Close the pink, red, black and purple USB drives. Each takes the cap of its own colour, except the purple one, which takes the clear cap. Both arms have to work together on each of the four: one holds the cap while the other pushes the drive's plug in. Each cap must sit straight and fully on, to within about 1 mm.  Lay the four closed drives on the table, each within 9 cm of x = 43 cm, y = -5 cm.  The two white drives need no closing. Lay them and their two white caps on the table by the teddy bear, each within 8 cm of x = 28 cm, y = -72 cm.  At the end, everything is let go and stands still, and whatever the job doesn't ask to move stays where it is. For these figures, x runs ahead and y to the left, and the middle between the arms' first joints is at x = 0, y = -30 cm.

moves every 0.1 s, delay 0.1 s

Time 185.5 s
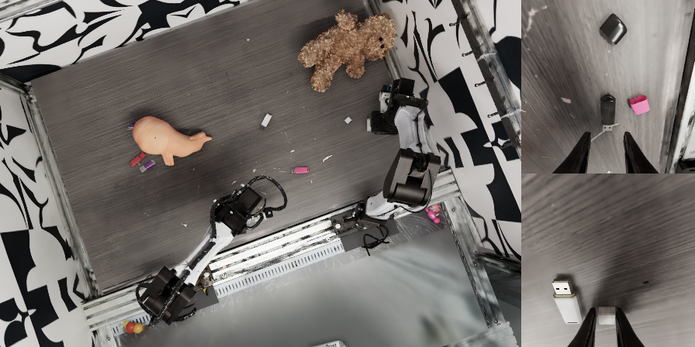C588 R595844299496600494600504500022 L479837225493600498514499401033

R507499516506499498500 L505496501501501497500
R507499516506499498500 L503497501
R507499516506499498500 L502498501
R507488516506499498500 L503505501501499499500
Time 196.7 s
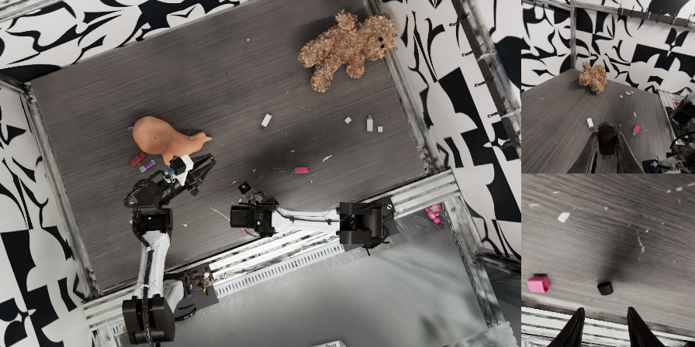C588 R505836229498600499578502563041 L468785266580513558560485421017

R500504500500483500500 L499496502
R500505500500481500500 L499496502
R499505500500479500500 L499496502
R499505501500479500500 L500498502
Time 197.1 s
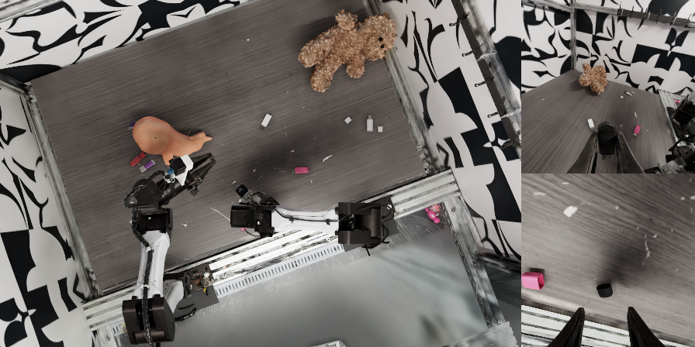C588 R505837229499600499569502573041 L468784266580512558560487421017

R498508500500484501500
R499510500500489501500
R498511500500494501500
R497509500500496501500
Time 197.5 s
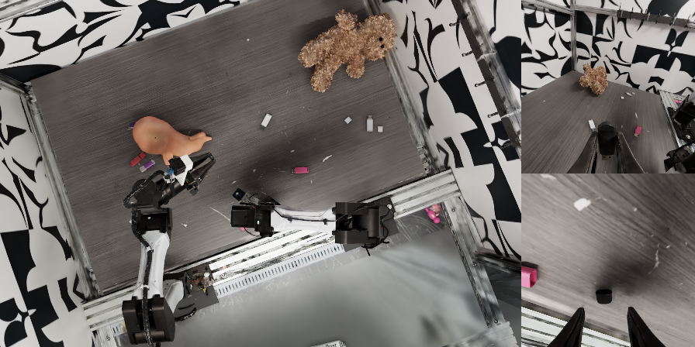C588 R505840229499600499558501581041 L468783266580512559560487421017

R496508500
R497507499
R497507500
R497506499
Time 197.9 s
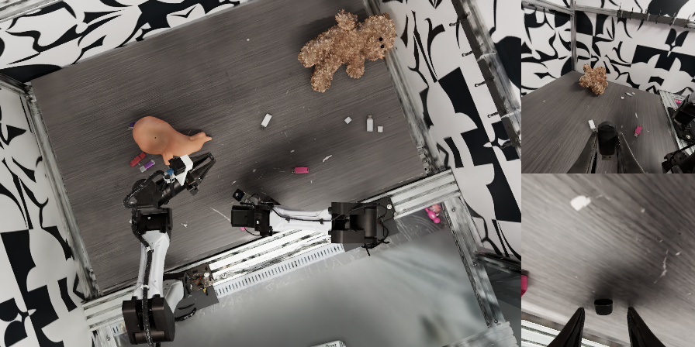C588 R505843229499600499557501582041 L468783266580512559560487421017

R497505500
R498503499
R499502500
R499502499
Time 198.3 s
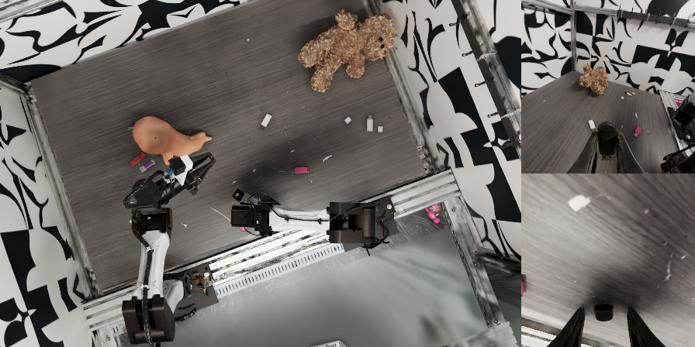C588 R505844229499600499557501582041 L468783266580512559560487421017

hold
R499502499
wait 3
R500502500499499500494
R500502500499499500494
R500502499500499500488
R500502499500499500488
R501502500500499500488
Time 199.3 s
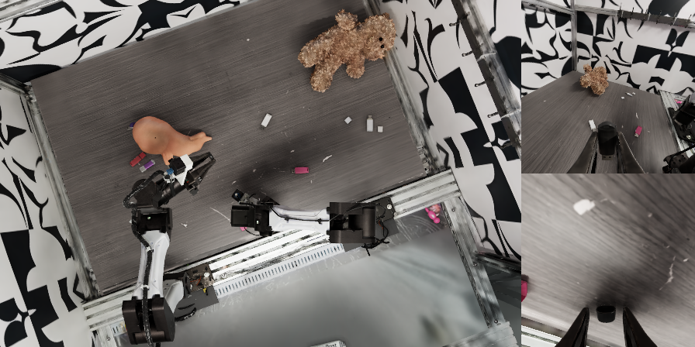C588 R504844229498600499556502583029 L467783266580512559560487421017

R501502500500499499488
R501502500500499499488
R502502499499499499490
R502501500499499499491
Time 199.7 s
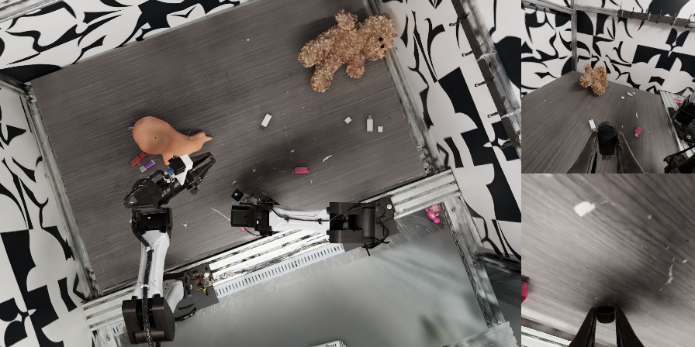C588 R504844229498600499556502583017 L467783266580512559560487421017

R502502499499499499494
R501502499500499499494
R502491499499499499504 L503494495503503502500
R502480499 L507488490507507505500
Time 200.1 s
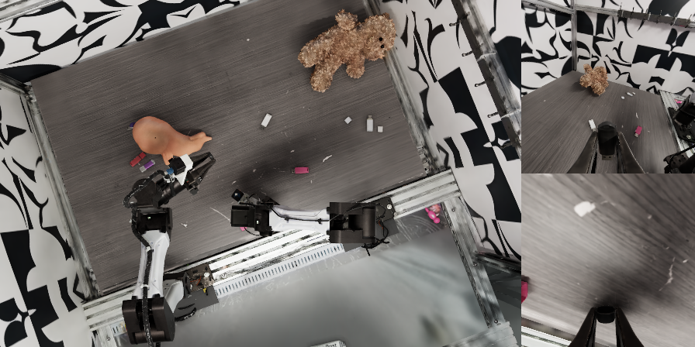C588 R504844229498600499556502583017 L467783267580512559560488421017

R494470501497500503500 L514480482514513509500
R484462502494500509500 L519473474518517511500
R467459506489501520500 L529470467522521512500
R457460509484501528500 L535470463523522512500
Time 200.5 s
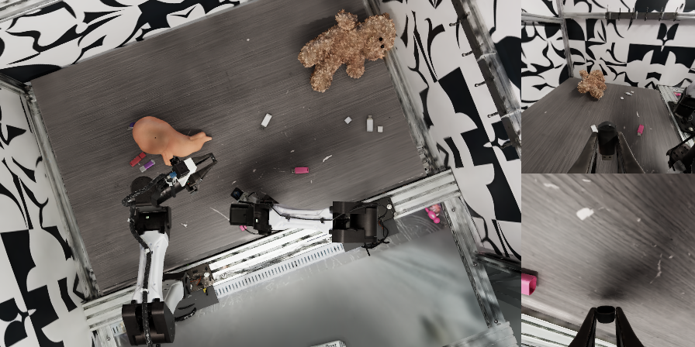C588 R503840230497600498557504582017 L470777265584512553553503415017

R449462512482498535500 L538482471518518509500
R444462513483496540500 L537494480512513506500
R446459514486492543500 L524502488505508503500
R448455515489490545500 L511503494502503502500
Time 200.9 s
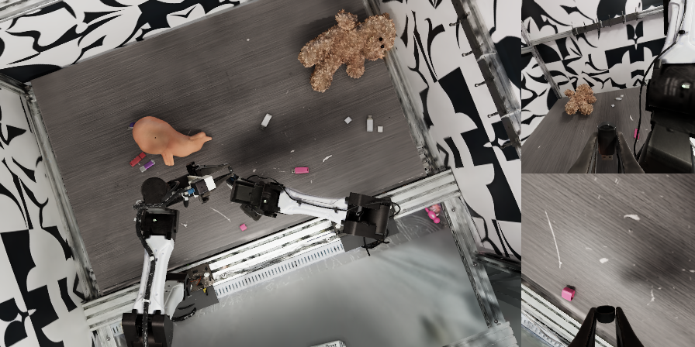C588 R493833237470594485557530576017 L482770258591510539536524410017

R452447519494488548500 L501503499
R455441521498487549500 L500503500
R462435522502486550500 L500503499
R467430522506485550500 L500503499
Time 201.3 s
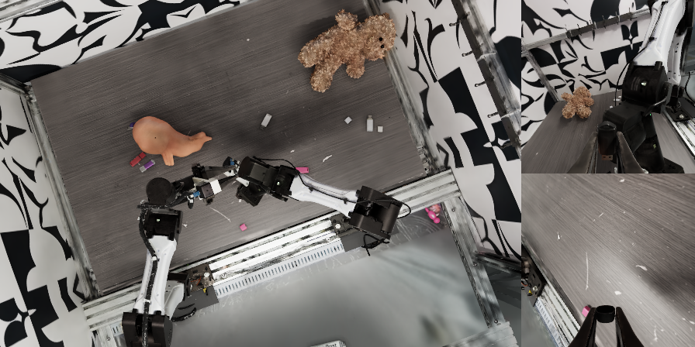C588 R483826246440577476540554575017 L484770257592511538534527410017

R477427521511484550500 L499503499
R484424520515483550500 L499503499
R493423517519482549500 L500503499
R500423515523482547500 L500503499
